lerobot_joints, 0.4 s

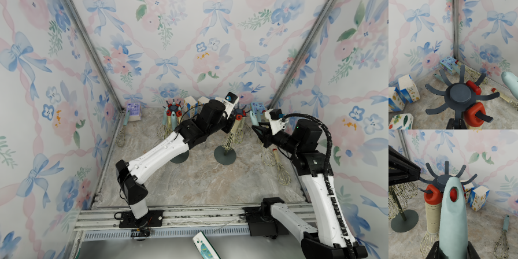R joints 2 51 67 -36 -29 -13, 276 -215 387, 81 51 -30, 55 -84 4, 24. L joints -54 99 108 -26 -8 -3, 323 -110 412, 65 -70 -31, -73 -68 1, 6. Camera -130 79 913, 60 -5 -80, -4 -100 3
{"right_j1.pos": 2.3, "right_j2.pos": 50.9, "right_j3.pos": 67.4, "right_j4.pos": -36.0, "right_j5.pos": -29.2, "right_j6.pos": -12.6, "right_grip.pos": 26, "left_j1.pos": -54.3, "left_j2.pos": 99.1, "left_j3.pos": 108.3, "left_j4.pos": -26.4, "left_j5.pos": -7.9, "left_j6.pos": -2.6, "left_grip.pos": 6}

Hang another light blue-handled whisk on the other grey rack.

{"right_j1.pos": 3.2, "right_j2.pos": 50.3, "right_j3.pos": 66.6, "right_j4.pos": -36.1, "right_j5.pos": -29.1, "right_j6.pos": -12.5, "right_grip.pos": 0, "left_j1.pos": -54.3, "left_j2.pos": 99.1, "left_j3.pos": 108.3, "left_j4.pos": -26.4, "left_j5.pos": -7.9, "left_j6.pos": -2.6, "left_grip.pos": 0}
